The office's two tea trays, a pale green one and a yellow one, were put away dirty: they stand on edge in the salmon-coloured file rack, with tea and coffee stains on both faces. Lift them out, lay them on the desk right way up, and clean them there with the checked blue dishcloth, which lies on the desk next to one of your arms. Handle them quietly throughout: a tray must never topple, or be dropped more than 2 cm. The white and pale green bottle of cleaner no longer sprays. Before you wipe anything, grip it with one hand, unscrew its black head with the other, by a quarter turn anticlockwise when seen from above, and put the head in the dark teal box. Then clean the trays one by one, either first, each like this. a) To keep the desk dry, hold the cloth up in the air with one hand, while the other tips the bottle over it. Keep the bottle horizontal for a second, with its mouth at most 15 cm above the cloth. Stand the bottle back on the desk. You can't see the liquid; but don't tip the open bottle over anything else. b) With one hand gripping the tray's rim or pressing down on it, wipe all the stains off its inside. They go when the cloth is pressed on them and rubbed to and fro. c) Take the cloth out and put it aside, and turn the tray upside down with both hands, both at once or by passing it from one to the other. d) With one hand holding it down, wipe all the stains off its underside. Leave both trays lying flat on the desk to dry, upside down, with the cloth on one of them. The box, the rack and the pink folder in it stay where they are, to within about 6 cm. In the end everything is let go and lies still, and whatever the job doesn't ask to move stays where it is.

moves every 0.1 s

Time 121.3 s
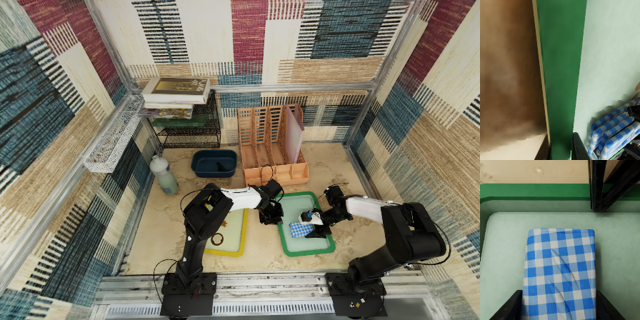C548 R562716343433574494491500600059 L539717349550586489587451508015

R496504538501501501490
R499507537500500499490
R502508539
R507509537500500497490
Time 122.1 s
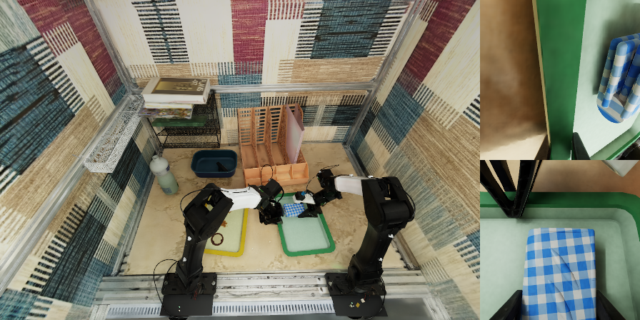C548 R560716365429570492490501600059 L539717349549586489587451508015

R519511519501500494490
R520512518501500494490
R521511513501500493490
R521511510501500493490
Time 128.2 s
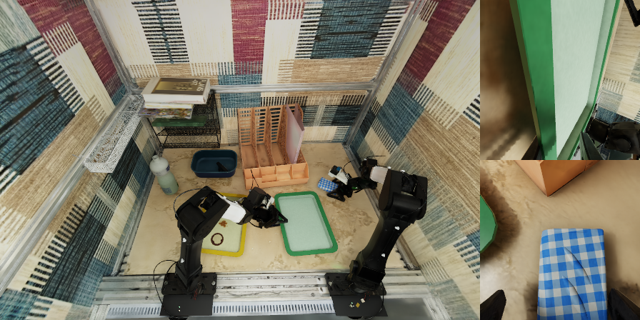C548 R607713394443575534554504584091 L543713348585551493552415504031

R494442501496505502500 L504509501500499496500
R493449498495506502500 L503509500
R493465496495504502500 L502509498
R494480495496502501500 L500508498
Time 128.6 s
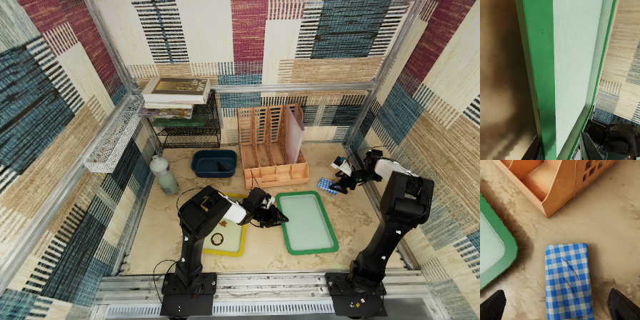C548 R607702395443575534558507581091 L544713348587549494550413504031

R496487496 L499508498
R498487499 L498509498
R499487501 L498510498
R499487502 L498509497
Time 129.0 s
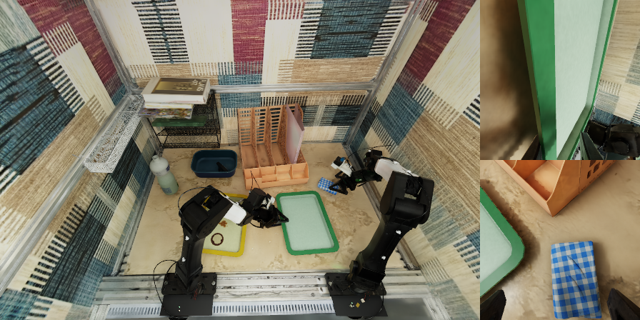C548 R606702393442575532559512580091 L544714348587549494549413505031

R499487502503499498500 L498506498499500501469
R499489502503499499500 L499503499500500500469
R500493501 L500501500500500500488
R500498501 L498504499499500502490
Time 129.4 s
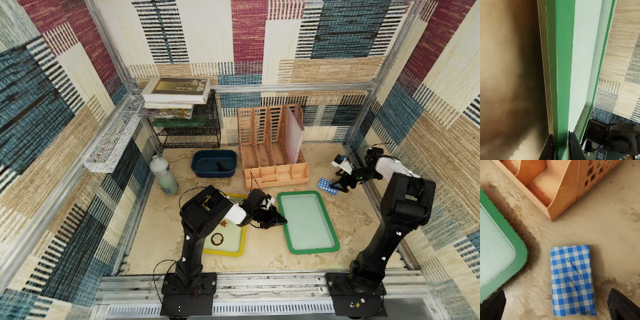C548 R606698394443575533559509580091 L545714348588547494548412504010

L498505499498500502490
L498505499498499502490
L498496499
L498490499
L498486499
L498482499
L498480500
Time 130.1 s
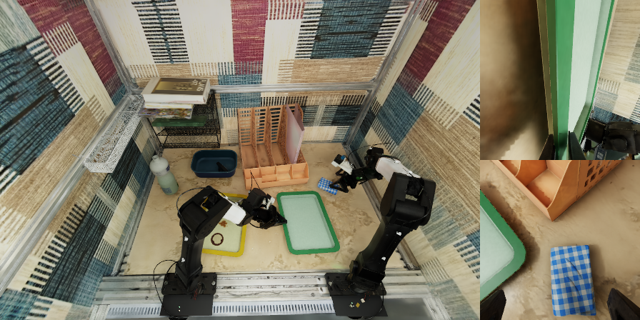C548 R606698394443575534559509580091 L544713348587548493549413505010

L499480501
L500479502
L501478503
L502477503
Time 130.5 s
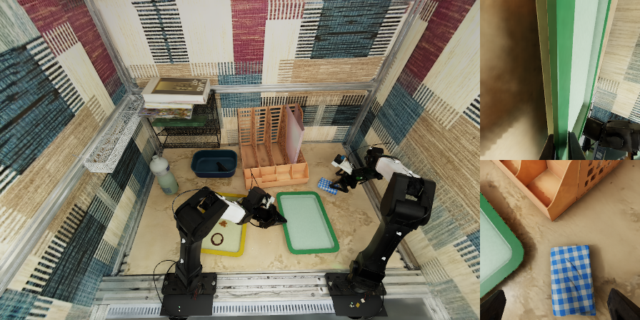C548 R606698394443575534559509580091 L543710347587549493550414506010

L502478504
L502480504
L502483503
L502484503
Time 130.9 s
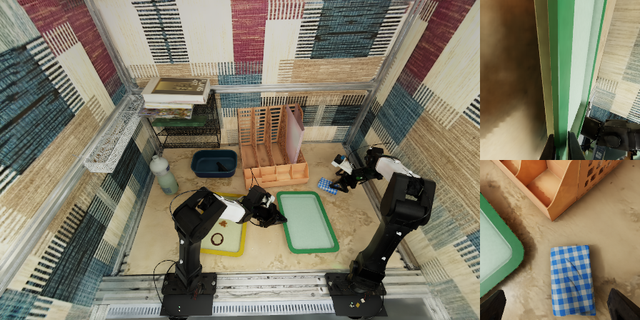C548 R606698394443575534559509580091 L544709347586550493550414506009

L502485503
L502485503
L502485503
L502486503
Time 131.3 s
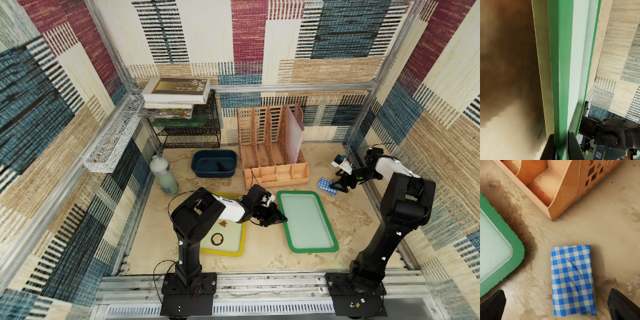C548 R606699394443575533559509580091 L544706348587549493549413505008

L501491503
L500498501
L499504500
L498506500
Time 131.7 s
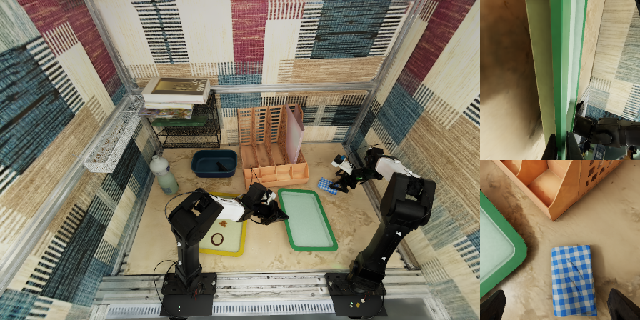C548 R606699394443575533559509580091 L544704348588547494548412504007

L498505499
L498505499
L498505499
L499505499
L499504499
L499504499
L499505499
L502496500500500496494
L505488500501501490494
L505484500501501488494
L505481500502501487494
L504479499501501490494
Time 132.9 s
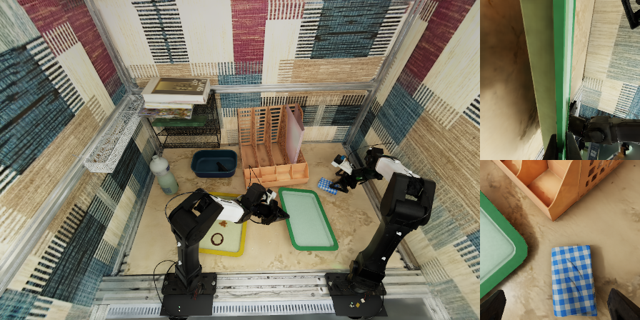C548 R606699394443575533559509580091 L545701348591542494542409505006

L503476498502501492495
L503477499503502493495
L503478499504502494495
L502480499504503494495
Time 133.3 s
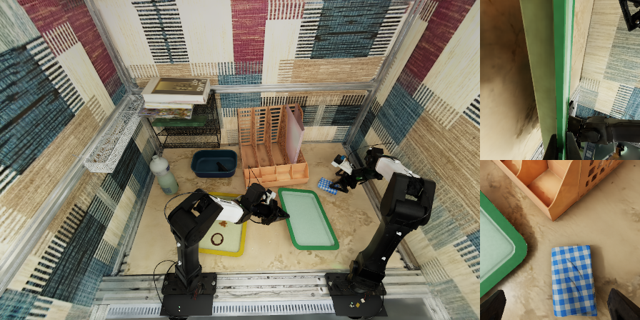C548 R606699394443575533559509580091 L545701348591541495541409508005

L503480499505503494495
L503481499505503494495
L503481499505503494495
L503482499505503494495
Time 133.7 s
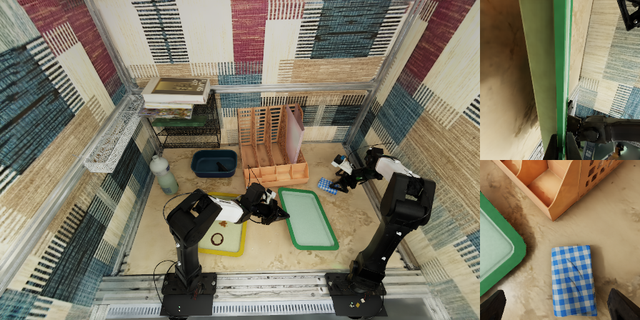C548 R606699394443575533559509580091 L545700348591541495541409508005

L503484500504503494495
L502490500503502496500
L502496501502501498500
L502496502502500498500
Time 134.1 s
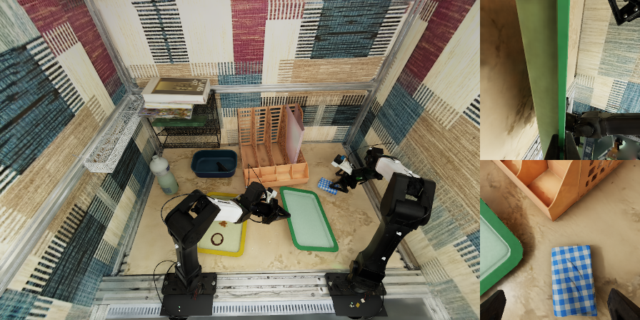C548 R606699394443575533559509580091 L546697347592538493538408506004

L502496502502500498497
L501496502502500498497
L501496502
L501497502
L501498502
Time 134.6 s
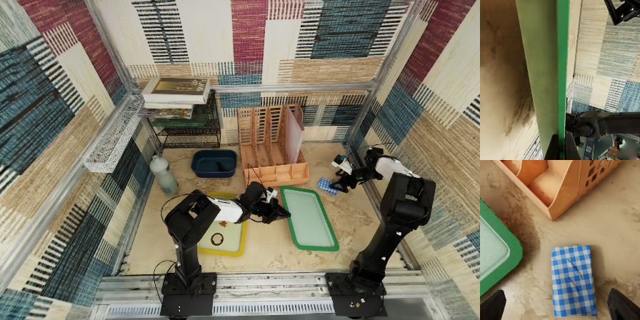C548 R606699394443575533559509580091 L546696348593537493537407504004

hold
hold
hold
hold
hold
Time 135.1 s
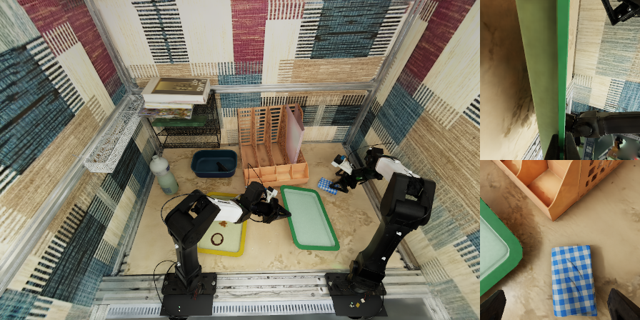C548 R606699394443575533559509580091 L546695348593536494537407504004

R496499496493505502460 L494498498500501503497
R492498491487509505460 L489494496499502505497
R487496489482512506477 L481483498505505504497
R483493488480512507500 L476470501512507501497
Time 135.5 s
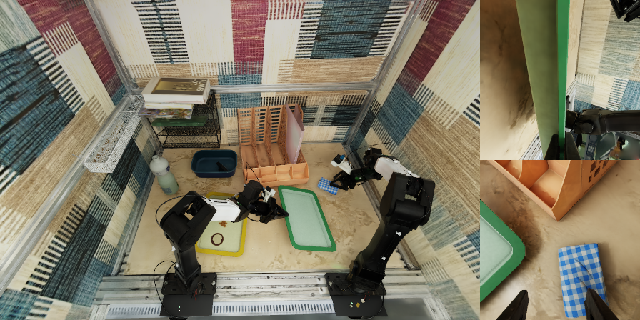C548 R603699392441575530563520575051 L542694348592539493539408503004

R486492491484510505500 L481472502512507500497
R488490494485510504500 L478473503514507499497
R488488494485510504500 L474477503515508500497
R488488495486510503500 L472480503514508500497
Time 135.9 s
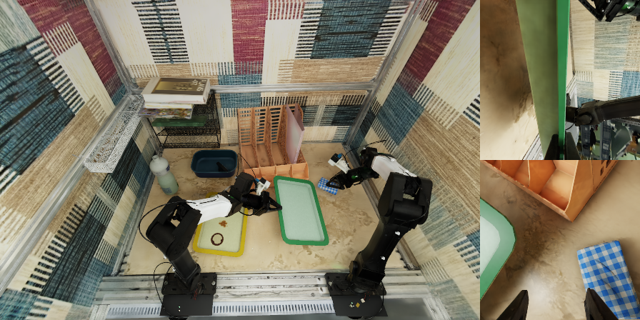C548 R599698390439576524567533566051 L536686350592538495537408489004

R486488494485510504500 L469476505516507499497
R486488493484510504500 L469474505517508499497
R487487494485510504500 L469476503517508499497
R485486494484511505500 L468474505518508498497
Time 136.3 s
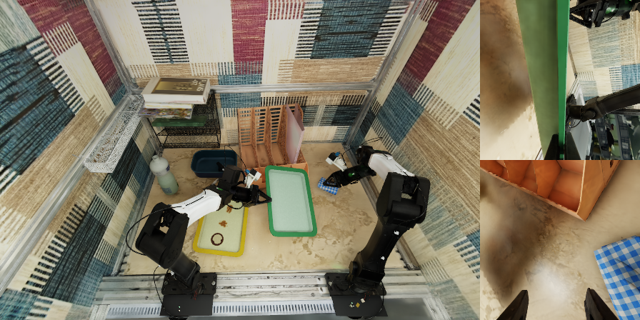C548 R595696388438576519571545555051 L526679356593537499536411473004

R483487493483512505500 L468474505519508498497
R485487494485510505500 L474478502516507498497
R483486494484511506500 L476477503519507498497
R482484493483512507500 L477477503522507497497
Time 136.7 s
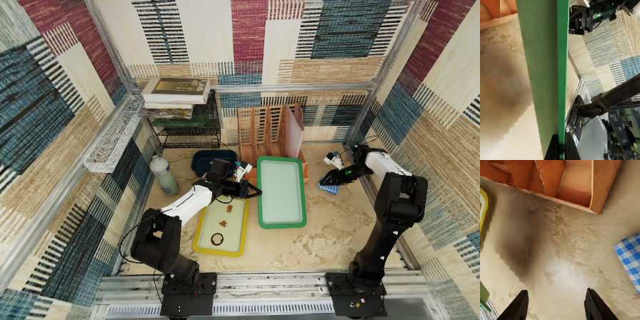C548 R590694385435575513573557538051 L515672361593535504533418453004

R479484492480513508500 L478477504525506497497
R477483492479514508500 L481477504527506496497
R477483492478514509500 L487481499528507496497
R478483491478515509500 L490484497528507496497
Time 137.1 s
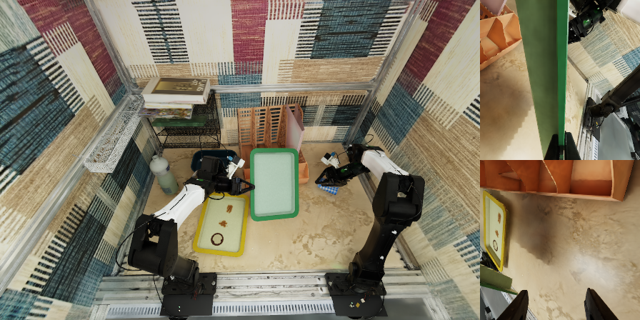C548 R583691383431572507572567517051 L509667364594531510530432433004

R478484491477515509500 L492489495528508497497
R478484491477516509500 L493494493527508498497
R478483492477516509500 L495499493527508499497
R478483492477516509500 L496501493527507499497
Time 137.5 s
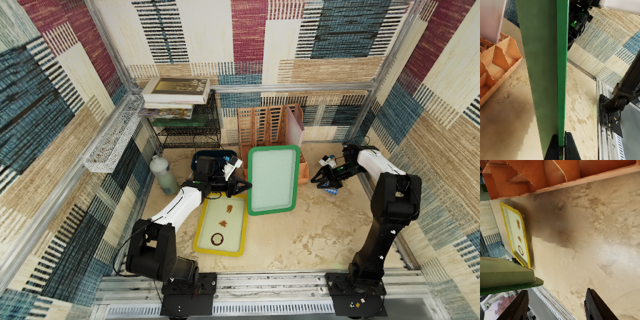C548 R577688380426567502566574491051 L506665364595527513525452416004

R479482491477515509500 L497501493527507500497
R479482490477515509500 L498500495527507501497
R480482488476515509500 L499499496528507501497
R480482487476514509500 L499501496528507502497
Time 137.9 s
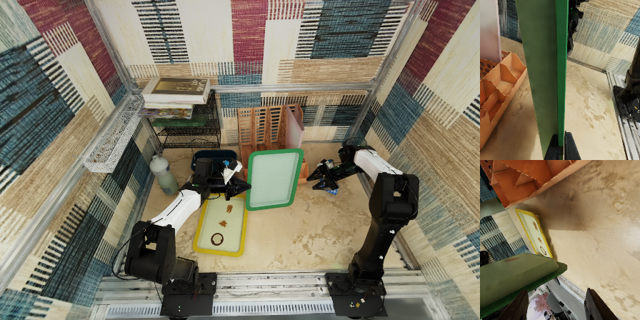C548 R571686379420560499557574465051 L506665364596525515521475405004

R482479485476514509500 L499503495527507502497
R484476484476513509500 L499503496527507502497
R488473484476513509500 L499503496527507502497
R490470484477513509500 L500503496527507502497
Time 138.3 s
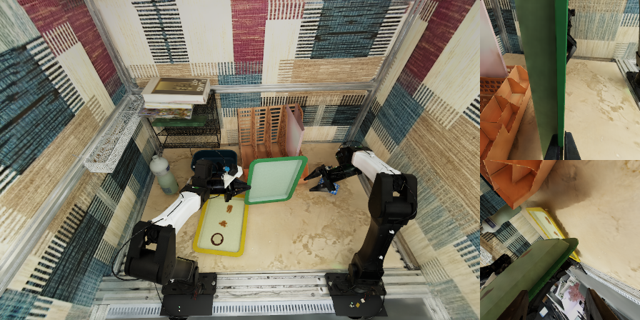C548 R567683376415553496545567441051 L505666365596523516516501401004

R492469484477513509500 L500503496526507503497
R494468484477513510500 L500503495525507503497
R495468485477513510500 L500503495518505502497
R496469485477513510500 L500503495510504501497
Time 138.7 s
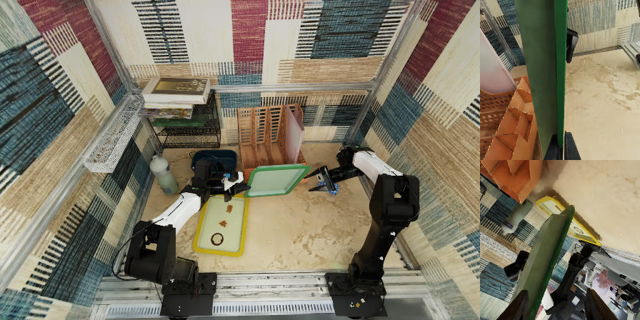C548 R565677373410544495531555423051 L505667365596522517511524404004

R497470486478513509500 L500503495504503500497
R499472487480512508500 L500502495
R499474489483511507500 L500502495
R500479491488507504500 L500503495
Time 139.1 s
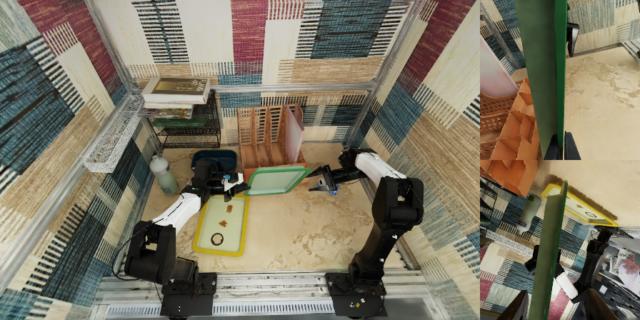C548 R564673371407537497520543412051 L505666365596522516510528404004

R500481491490506504500 L500503495
R500481492490506504500 L499503496
R500480490489507504500 L499502497
R500479490488508504500 L500501498
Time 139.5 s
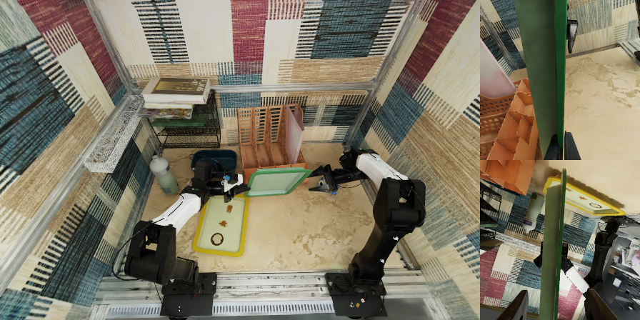C548 R564671370406533498514534407051 L505667364597521515509528404004

R501481491492506503500
R501485494496504502500
R501488496
R501490496
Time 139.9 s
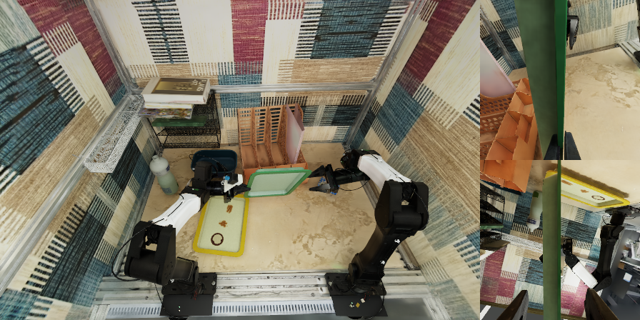C548 R563668368405531500509526404051 L505667364596522515509527404004

R502490496
R502490496
R501491497
R500494497
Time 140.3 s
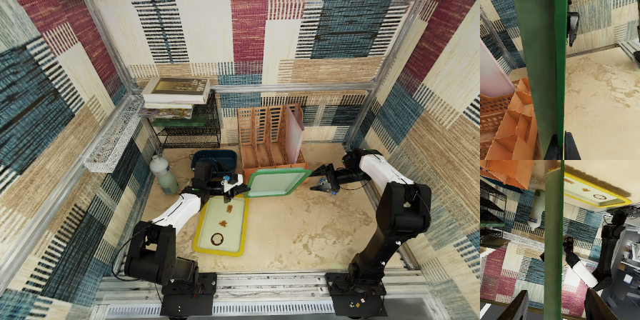C548 R564666368405531501508528404051 L505667364596522515509527404004

R500497498
hold
hold
hold
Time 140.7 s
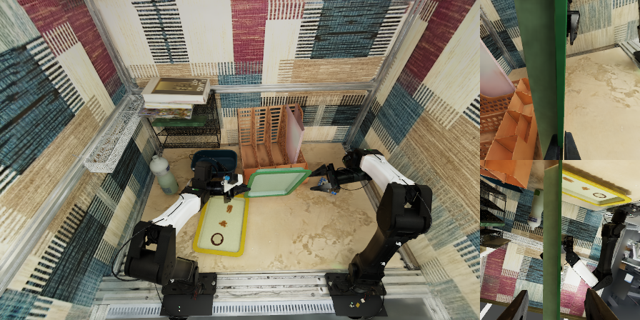C548 R564666367405531501508527404051 L505667364596522515509527404004

hold
hold
R492503505500501499481
R485506509500502499481
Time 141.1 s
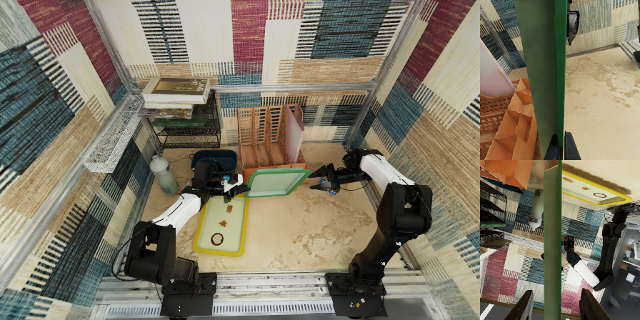C548 R563666368405531502507526404038 L505667364596522515509527404004

R485506509501502499490
R482504506
R483503505502500499500
R482503503
